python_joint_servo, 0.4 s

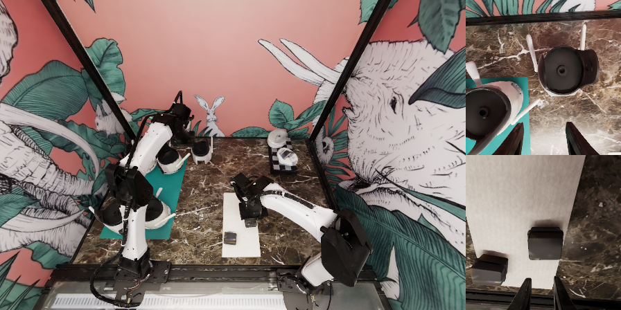R joints 46 93 69 -65 0 34, 196 -102 90, -1 0 -100, 19 -98 0, 24. L joints -12 124 127 -68 -7 -12, 503 212 189, 43 1 -90, 1 -100 -1, 45. Camera -56 -34 795, 64 3 -77, 6 -100 1
right.servo_j([0.797, 1.626, 1.199, -1.140, -0.006, 0.592])
right.gripper.move(0.024)
left.servo_j([-0.212, 2.165, 2.217, -1.186, -0.118, -0.203])
left.gripper.move(0.045)

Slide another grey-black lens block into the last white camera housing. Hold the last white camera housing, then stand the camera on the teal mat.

left.servo_j([-0.208, 2.231, 2.265, -1.112, -0.152, -0.254])
